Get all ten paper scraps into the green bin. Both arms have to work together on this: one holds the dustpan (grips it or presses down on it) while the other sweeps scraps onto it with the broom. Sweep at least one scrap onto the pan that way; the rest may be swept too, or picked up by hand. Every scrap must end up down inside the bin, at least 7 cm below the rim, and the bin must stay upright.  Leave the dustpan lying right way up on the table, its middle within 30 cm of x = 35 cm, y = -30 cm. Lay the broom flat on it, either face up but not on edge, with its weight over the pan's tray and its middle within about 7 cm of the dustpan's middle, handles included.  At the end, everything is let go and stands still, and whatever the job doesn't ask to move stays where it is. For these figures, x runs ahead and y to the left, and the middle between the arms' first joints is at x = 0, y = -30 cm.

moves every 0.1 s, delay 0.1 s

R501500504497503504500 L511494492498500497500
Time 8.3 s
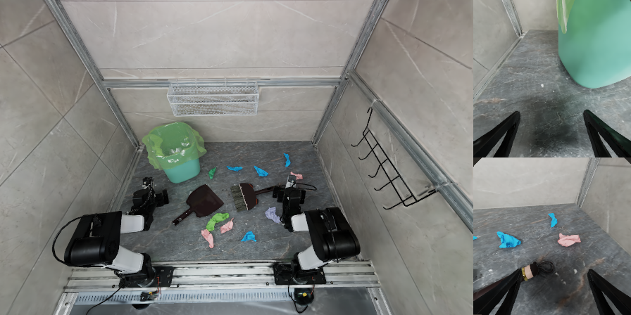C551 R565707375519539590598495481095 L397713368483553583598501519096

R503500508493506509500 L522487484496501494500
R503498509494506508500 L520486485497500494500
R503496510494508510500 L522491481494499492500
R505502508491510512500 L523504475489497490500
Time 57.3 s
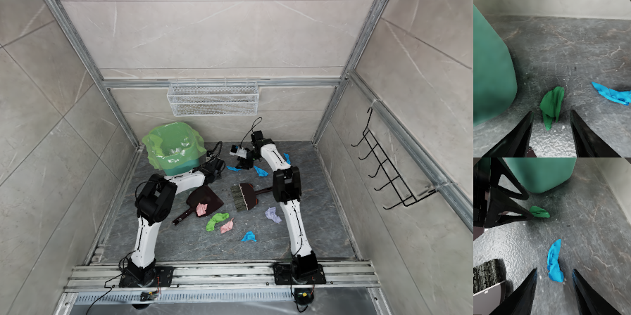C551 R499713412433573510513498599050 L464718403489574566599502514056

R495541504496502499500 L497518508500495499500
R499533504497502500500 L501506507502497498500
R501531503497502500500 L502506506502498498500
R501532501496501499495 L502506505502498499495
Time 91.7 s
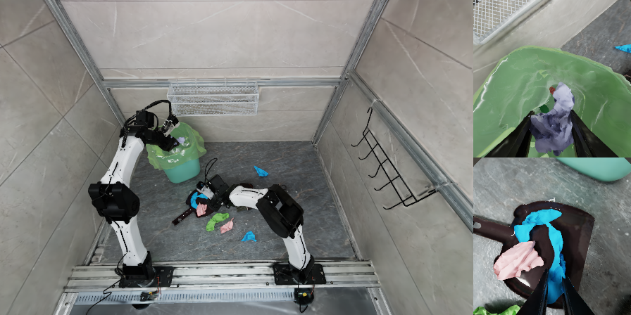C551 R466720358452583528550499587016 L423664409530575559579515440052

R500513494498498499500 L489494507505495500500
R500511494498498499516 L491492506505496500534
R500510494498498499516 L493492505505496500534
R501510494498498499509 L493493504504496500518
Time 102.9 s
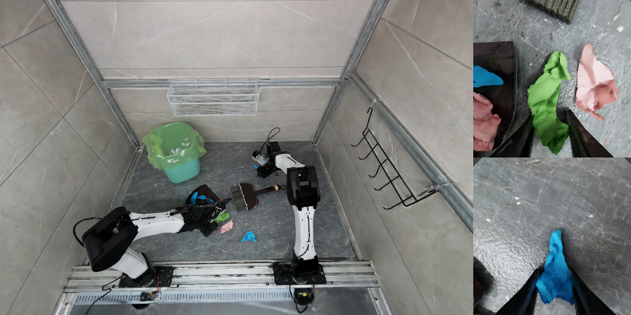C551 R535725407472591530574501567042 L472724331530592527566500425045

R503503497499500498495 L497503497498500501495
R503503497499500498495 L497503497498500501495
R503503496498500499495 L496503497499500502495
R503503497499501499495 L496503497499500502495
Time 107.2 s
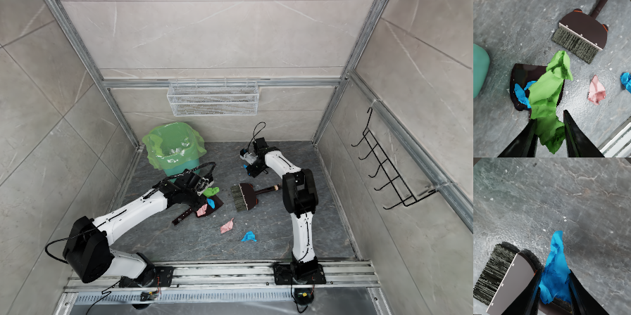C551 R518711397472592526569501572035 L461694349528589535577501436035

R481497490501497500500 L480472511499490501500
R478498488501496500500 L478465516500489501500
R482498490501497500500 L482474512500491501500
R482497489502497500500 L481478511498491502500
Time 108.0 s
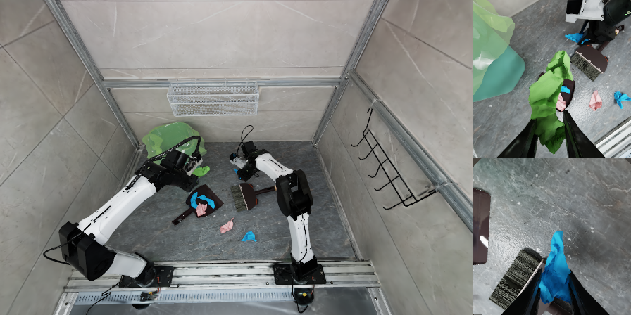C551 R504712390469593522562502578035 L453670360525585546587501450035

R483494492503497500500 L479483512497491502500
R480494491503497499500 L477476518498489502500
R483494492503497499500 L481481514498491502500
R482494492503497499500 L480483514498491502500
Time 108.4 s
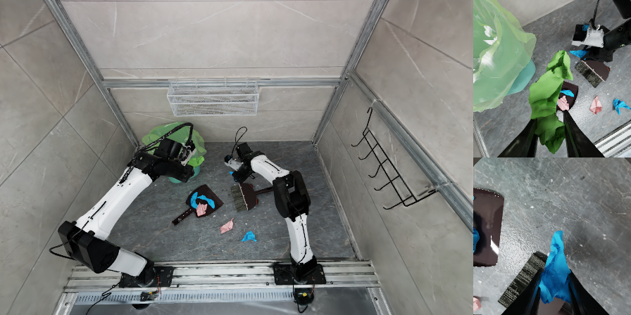C551 R499711388469593521560502580035 L449663365523584549590501456035

R482494493503497500500 L477486516497490502500
R479494493503496500500 L473481523498488501500
R483494495503497500500 L478486517498490501500
R477494493503496500500 L478490517498490501500
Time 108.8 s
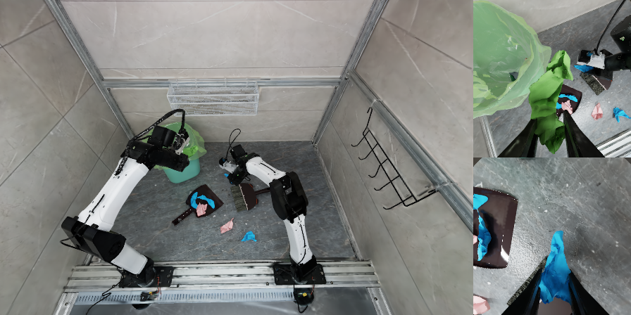C551 R492711384468592520555502583035 L443653373519583553594501465035

R472496491502495500500 L476493518498489501500
R465498488502494499500 L471492527499487501500
R461501484501494499500 L469492531500486501500
R463505482500495498500 L469495531499487501500
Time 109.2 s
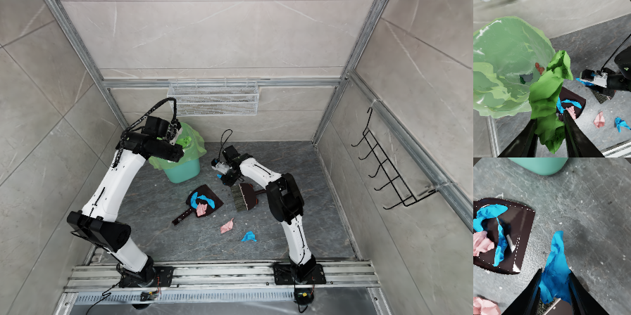C551 R484709381465592520551501586035 L437649379515582556596501473035

R466506482500496498500 L469499531499487501500
R467507484500497498500 L468503532499488501500
R466508485501497498500 L468506532499489501500
R470512487501497498500 L470512532499491501500
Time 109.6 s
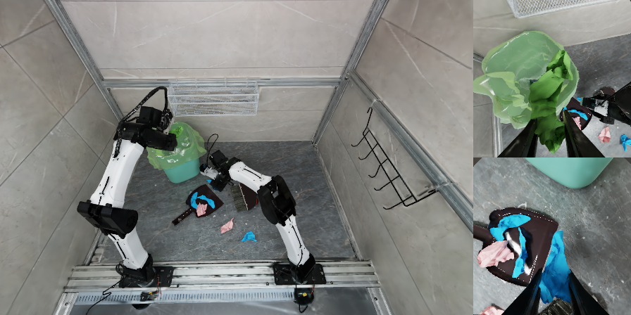C551 R471710375464592517545501589035 L429647390509580559599501485035

R474515488501498498500 L473517533499492501500
R484517493 L480524529498494501500
R490515499501500499500 L486524527500496500500
R494512503 L490522523
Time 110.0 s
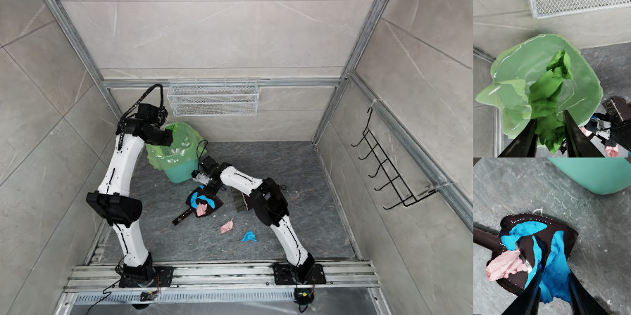C551 R464715369465593514542502591035 L422652399504581558600501491035

R496507505 L493515517
R496506504503500501500 L495515515
R497506504 L497516514
R498508503 L497519512
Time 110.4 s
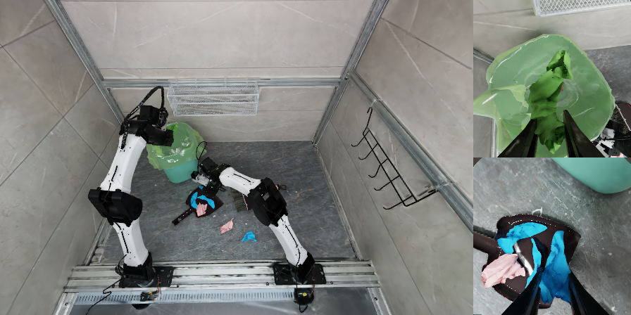C551 R463717370465592515542501591035 L421655402504581559600501492035

R499510501 L497517511
R501511500 L497513510
R501513499 L497511510
R502513499 L497513509
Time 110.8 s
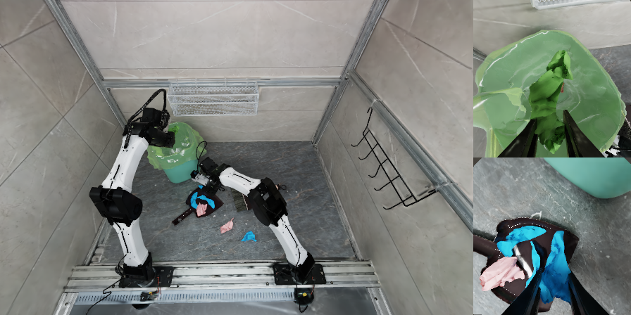C551 R462717371463592516542501591034 L421659404504581559600501492035

R501513499 L497514508
R501512499501500498516 L497511507500499500534
R501510499501500498516 L497507506500499500534
R502510499501500498509 L496505505501499500519
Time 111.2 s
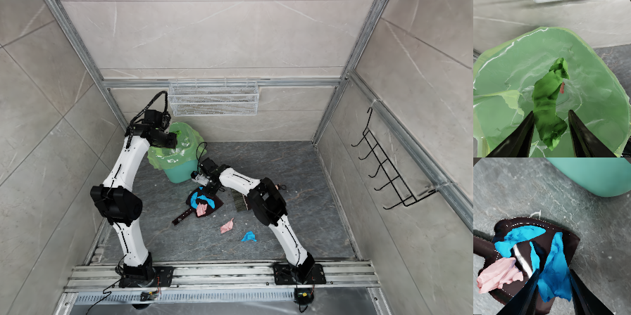C551 R462718371463592516542501591049 L421662405504581559600501492068

R502509499 L496505505
R502509499 L496505505
R501507498 L496505504
R500505499 L496505503
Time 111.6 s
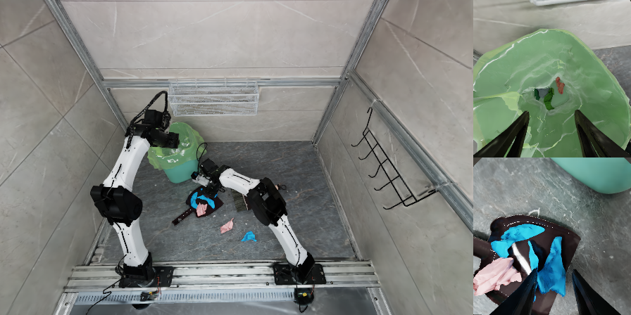C551 R463719371464592516542500591050 L421662406504580560600501492069

R499502499 L497505502
L498504501
L499503501
L500503500
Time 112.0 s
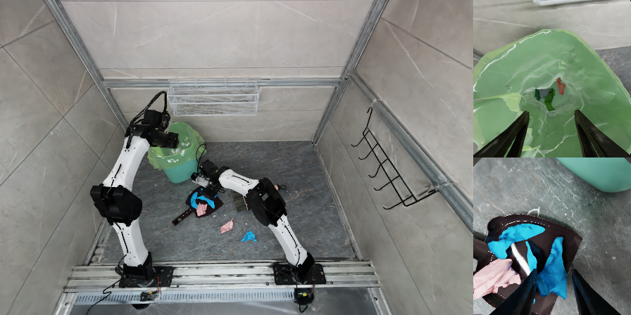C551 R462720370465592517542499591050 L420662406504580560600501493069

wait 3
R501487499 L499488485
R501473500499499500500 L499475469499501501500
R502468500499497499500 L500470457
R502465502500496500500 L500463448500502501500
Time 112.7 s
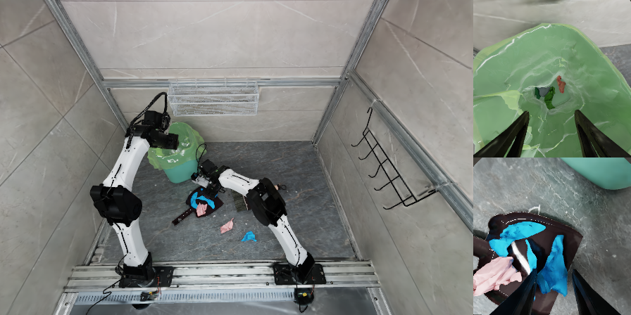C551 R463718370466593516542500591050 L420663404503581558600501493069

R508473500499495499500 L501465446501504500500
R514480497498494498500 L502474447500505501500
R524481498497492498500 L504487448498506501500
R531479502497490499500 L506493448498508501500
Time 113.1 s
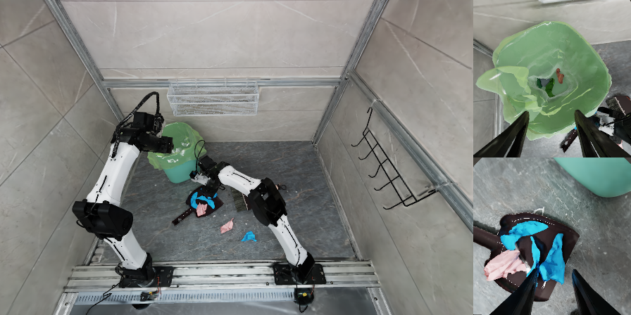C551 R464715370468594513537499593050 L419654390504580559600501492069

R538479503498489500500 L508498449498510501500
R541479501498488501500 L510499450499511500500
R540479498498486502500 L512504453500513500500
R537480497498485503500 L512509457500514500500
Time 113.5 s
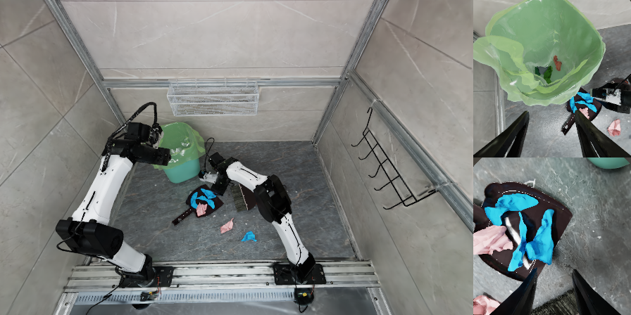C551 R476715372471595507530502595050 L419656376506583556599502487069

R537480497497484504500 L513514463501516500495
R538480496497484504500 L513516470503517499495
R538479495497483506500 L513520474504518499495
R539478494497483507500 L512521477504518498500
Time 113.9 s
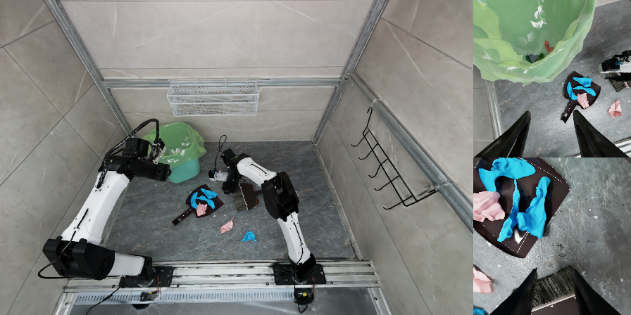C551 R488715374470595500519506598050 L422665363513585551597501474064

R538478493497483508500 L512521480505518498500
R537479493497483509500 L510521482506518498500
R536480491497484510500 L509522483506517497494
R536481490497484511500 L510522483506518497494
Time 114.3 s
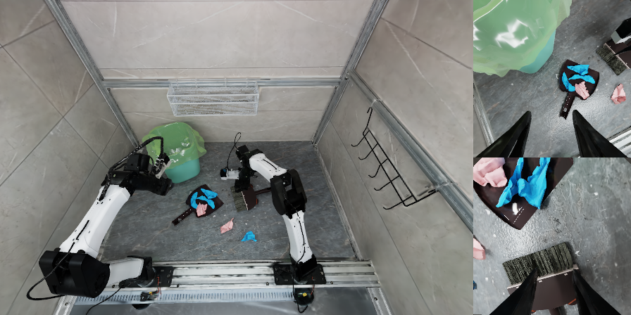C551 R502714376466594493506509599050 L424677355521586547592499460062

R536481490498485511500 L510522484507517497495
R536481490499485512500 L511522483507518497500
R535482489499486513500 L511522483507517497500
R535482489500487514500 L512522483507517496500
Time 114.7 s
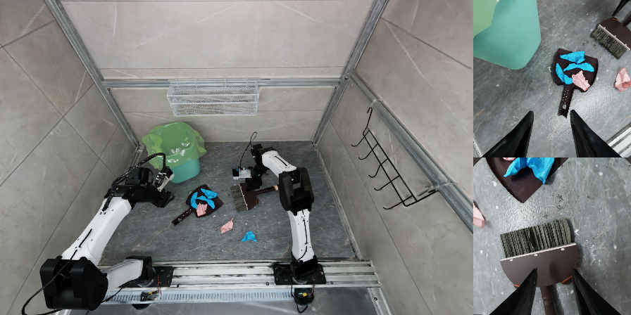C551 R514715377460591488494510599050 L425688348529585544586498448056

R534483489500487514500 L512523483508516496500
R534483488500488515500 L513523483508516496500
R520484488500490512500 L511511490507512496500
R517486488499492512500 L511508493507511496500
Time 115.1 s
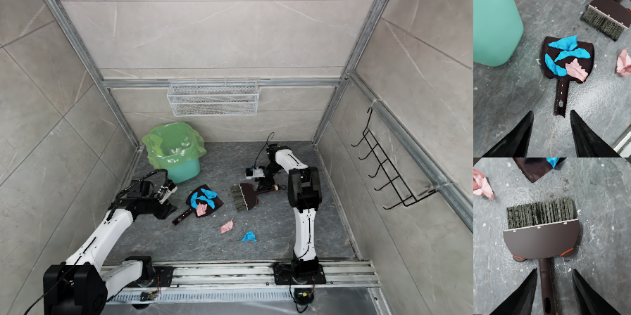C551 R529713379452586486483506598050 L427701341536583541578497437056

R515488488499493511500 L510507494507510496500
R516489487498493511500 L510512490506510497500
R513491488497496509500 L508506492505508497500
R511493489496496508500 L508503495505507497500
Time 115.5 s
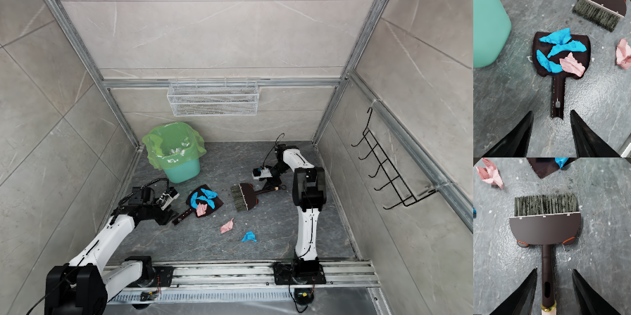C551 R534712378447584486477502597050 L428706339540582542574498433056

R507494489496497508500 L507501496505507497500
R506494489496497508500 L507503494504507497500
R506492490496498508500 L507503494503506497500
R507491491496499507500 L507502494503506497500
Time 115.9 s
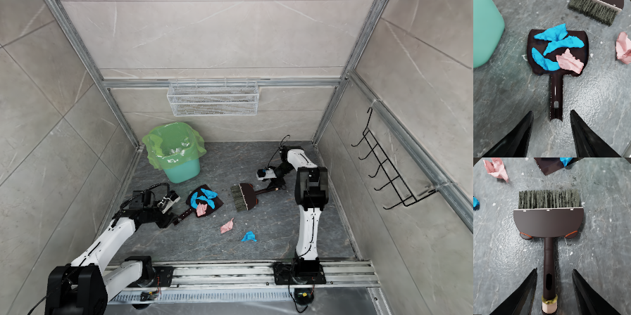C551 R537713378445582485474500597050 L429709337541581542572499430056

R507492491496499507500 L507501495503506497500
R505492492496499507500 L506502494503506497500
R504491492496499507500 L506501495503505497500
R502491492496500506500 L506499496503504497500
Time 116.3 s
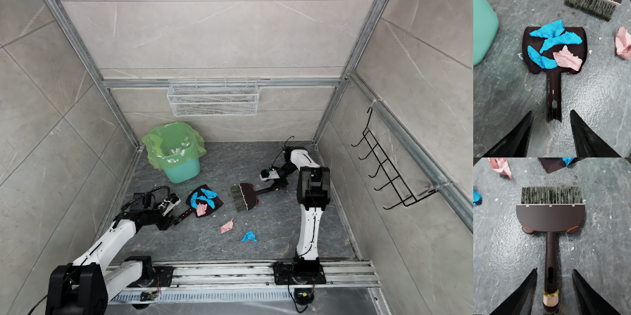C551 R540713378443581485472498596050 L429711336543580541570500428056

R499490491495500506500 L506496497502504497500
R498490491495500505500 L506494498502504497500
R497490491495500505500 L506494498502503497500
R498490492495501505500 L506494498502503497500
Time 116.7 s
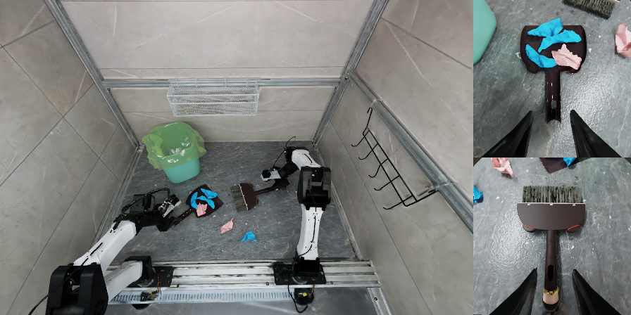C551 R541713378442580485471497596050 L429712336543580542569500428056

R498490492494501505500 L506494498502503497500
R498492493495501504500 L505496498501503497500
R499495493495501502500 L503498498
R498497494497500501500 L502500498
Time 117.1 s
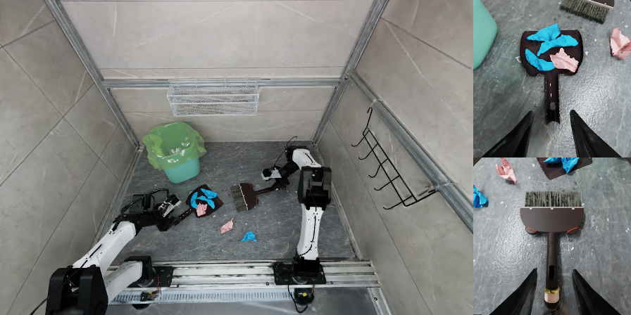C551 R541711377440578484472499596050 L430710336546578542568500426056

R499499496 L501500498
hold
hold
hold
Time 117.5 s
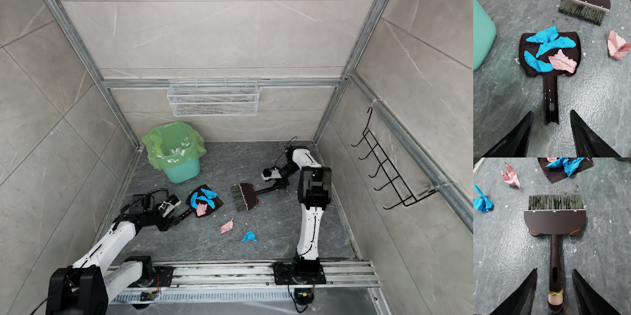C551 R540711376439577482472501596050 L431710336547577542567500426056

R493508499 L505509504
R485517497500501500500 L510517510499499501500
R482523497 L512523514
R480522500 L511523517502496501500
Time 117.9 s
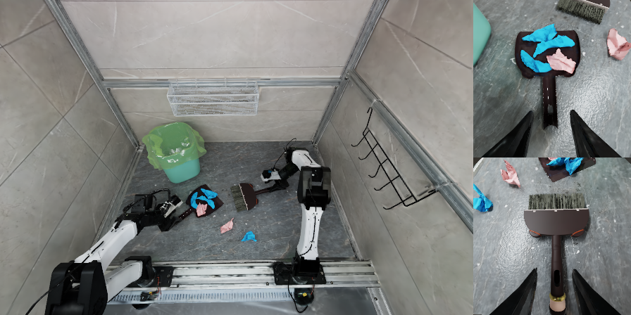C551 R539714374439577480472502596050 L433713336548578539566497425056

R483517505503502500500 L506517519504495501500
R488515506503502500500 L504511520506495501500
R491514505503502500500 L502508519505495501500
R492513504 L502507516505496502500
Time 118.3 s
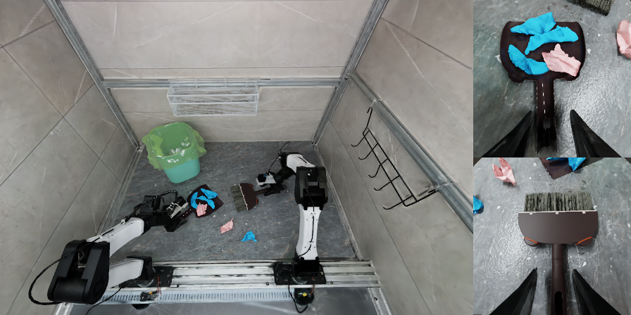C551 R534719374439577481472502596050 L436720338548579538566496425056

R492512503 L501507513504496502500
R493511503 L501507511503497502500
R493512502 L500508510503497502500
R493512501 L500507510503497502500
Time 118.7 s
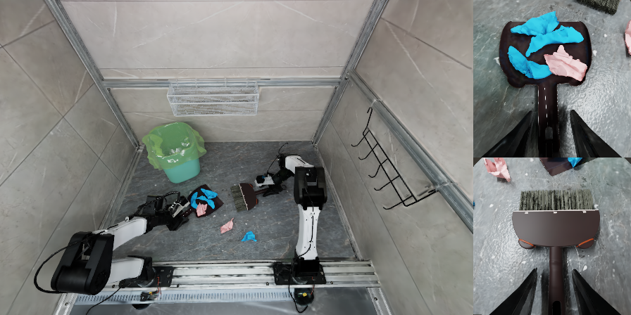C551 R533722374439577482472500596050 L437723340548578540567497426056

R494510501 L500505508503497502500
R495507502 L499503507503497501500
R497506502500501499494 L499501507502497501494
R497506501500501499494 L498502506502497502494
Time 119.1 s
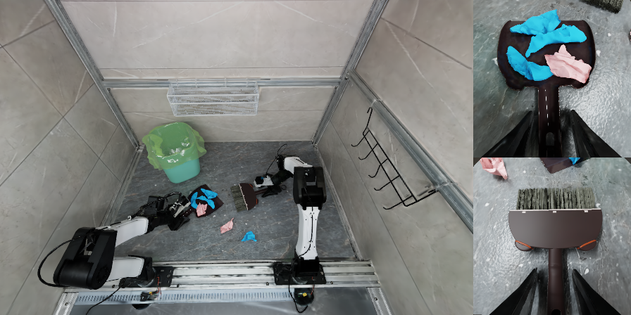C551 R532723374439577482472500596049 L437724341548578540567498426054

R497506501500501500491 L498502505501497502491
R497506501500501500494 L498502505501497502493
R498505500499501500460 L498502504501498501460
R498503500499500500462 L499502502501499501460
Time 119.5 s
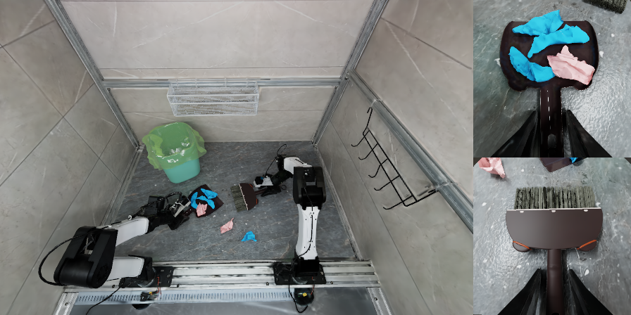C551 R532724374439577483473500596030 L437724342547578542568499427036

R499502500500500499480 L499502500500499501473
R500502500500500499480 L499502499500499501473
R500502500500500499480 L499502499499500501473
L499502499
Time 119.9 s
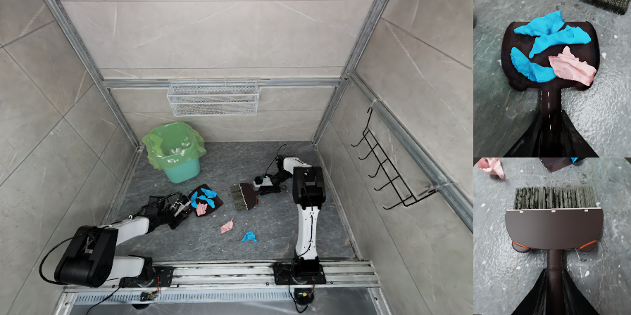C551 R531724374439577483474501596022 L437724342546578543569500427028

L499501499
L499502499
L499501498
L499501499
L499501499
L499501499
L499501499
L499501499
L499501499
L499501498
L499501498
L499501498
L499486498
L500471498
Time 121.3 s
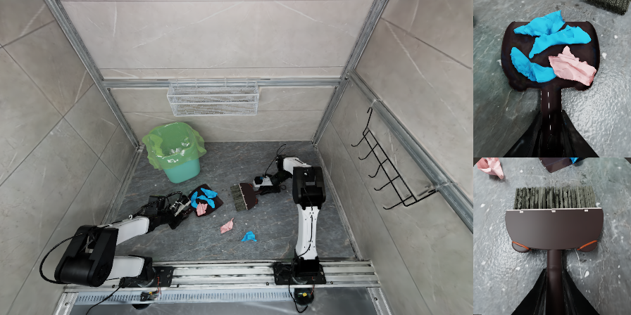C551 R531724374438577483474501596022 L437724342546578543569499427028

L506460502
L515453509
L531446518503500496490
L540440522503499495490
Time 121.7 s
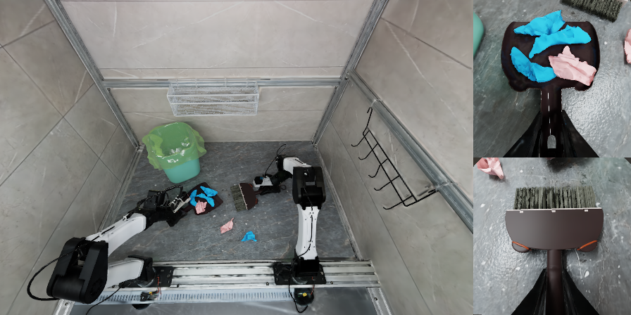C551 R531724374438577483474501596022 L439713343543581539567500426028

L545433524504497494490
L544430525504495494490
L538430520502493494490
L534429515502493494490
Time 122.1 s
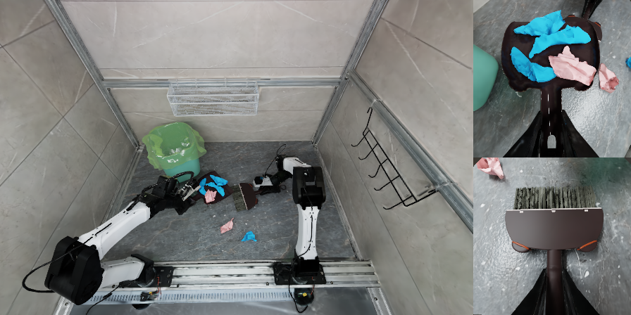C551 R531724374438577483474501596022 L452696349544580541565503424028

L525424509502492493490
L519421504503492492490
L506420502505490491490
L496421501506489491490
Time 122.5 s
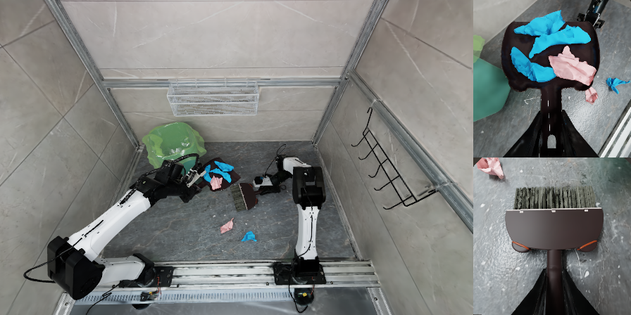C551 R531724374438577483474501596022 L459674352543578545569503428028

L479429506506487491490
L468432512508486490490
L461446517508486491490
L463457519508488492490
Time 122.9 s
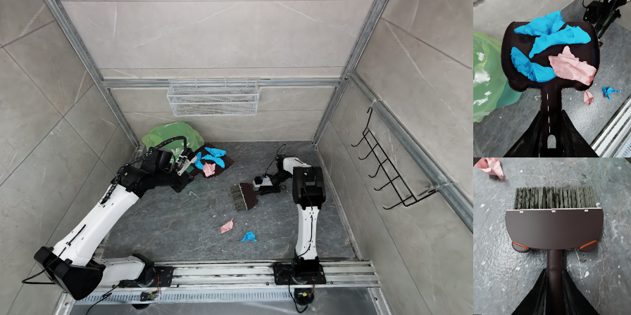C551 R531724374438577483474501596022 L449655355537575554580504440028

L470464518508491493490
L473467521508493493490
L474469525509494493490
L474472528509495494490
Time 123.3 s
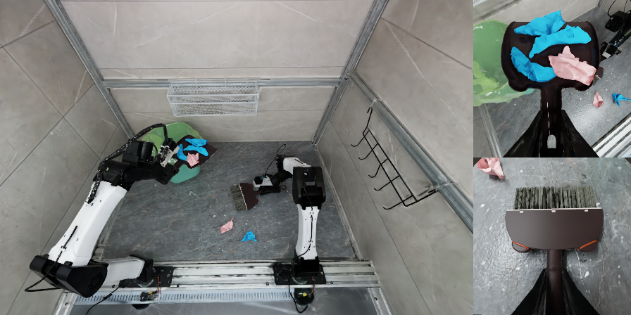C551 R531724374439577483474501596022 L435650360529575559587504451028

L474474529509495495490
L474473530510496495490
L474473531510496496490
L474473533509496497490
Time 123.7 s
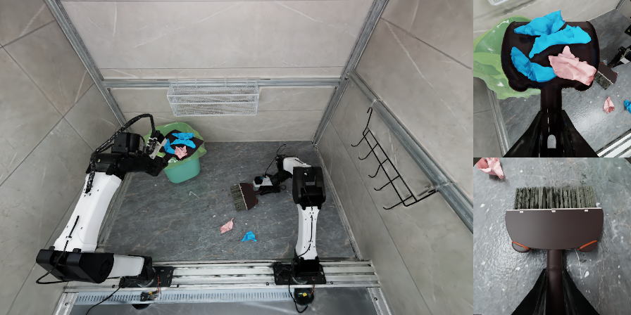C551 R531724374439577483474501596022 L424650366524576560591504459028

L475473534508496497490
L475474534507497498490
L476474536506497498490
L478474538506498498490
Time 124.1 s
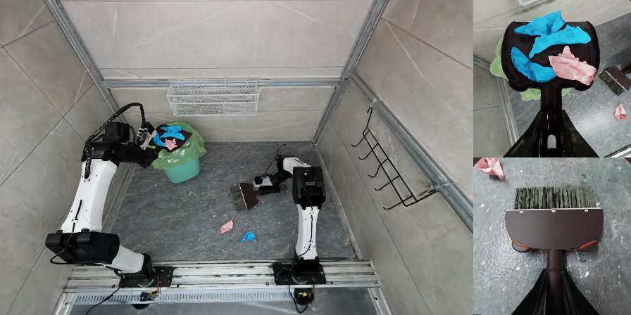C551 R531724374439577483474501596022 L412648376517578561594505467028

L480475538506498498490
L487480534507500497490
L494483530507501497490
L494483523510502504490
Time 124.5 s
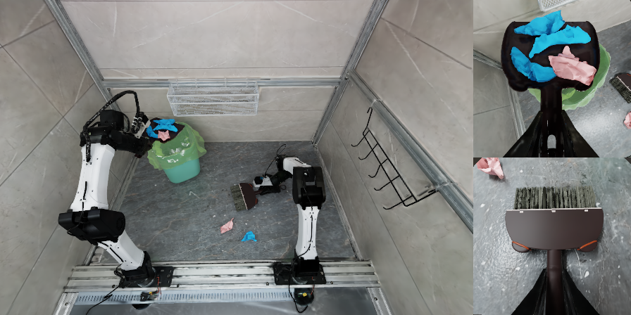C551 R531724374439577483474501596022 L405646385514579560595506470028

L489480519514502511490
L485477516517501518490
L482474518519501522490
L482467518522500524490
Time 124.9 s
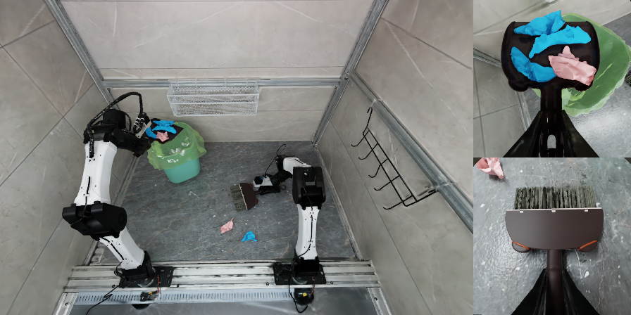C551 R531724374439577483474501596022 L400650388505581558594516469028

L484459519525501525490
L488456518526501526490
L489454518526501526490
L490453518526500526490
